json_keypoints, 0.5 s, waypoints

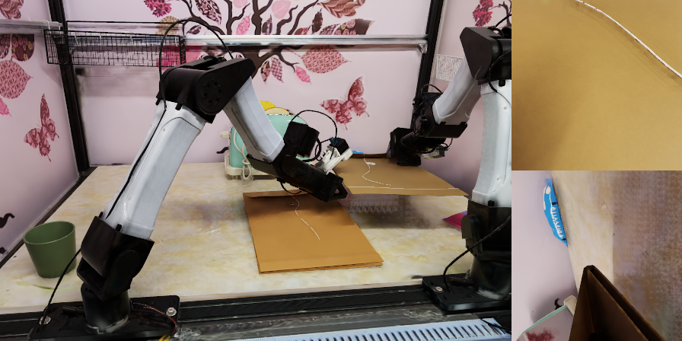R 480 -359 97, 82 11 -56, -57 9 -82, 2. L 326 -163 54, 26 -83 -49, -95 -32 4, 0. Camera -436 137 399, 93 -11 -34, -11 -99 0
{"right": {"points": [381.4, -372.1, 163.6, 486.3, -360.0, 105.7, 474.1, -358.1, 88.0]}, "left": {"points": [294.2, -63.0, 112.8, 316.2, -166.0, 54.5, 335.1, -159.6, 53.7]}}

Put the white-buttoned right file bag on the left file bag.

{"right": {"points": [326.2, -269.3, 179.1, 434.2, -260.2, 126.5, 423.9, -258.6, 109.5]}, "left": {"points": [229.6, 38.6, 116.1, 257.4, -67.6, 66.6, 276.2, -60.7, 66.4]}}
